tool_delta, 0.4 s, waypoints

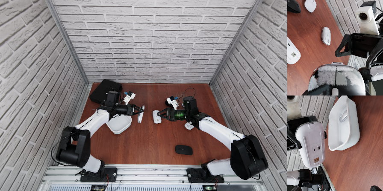R 115 687 409, -91 36 19, 40 86 32, 78. L -14 678 432, 95 30 10, 31 -84 -44, 56. Camera 881, 1 77 63, 100 -1 0

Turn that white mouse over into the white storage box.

R494552517450486504501 L479461471526472509493
